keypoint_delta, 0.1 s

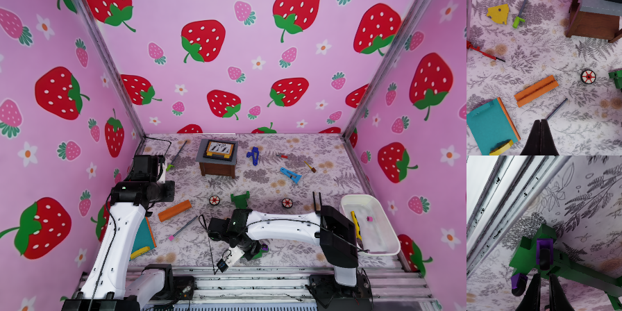R 44 816 242, 13 98 11, -67 1 74, 12. L -244 663 385, 0 86 50, 100 0 0, 0. Camera 885, -1 77 64, 100 1 0

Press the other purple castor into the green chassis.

R500503500493500509508500492 L500500500500500500500500500
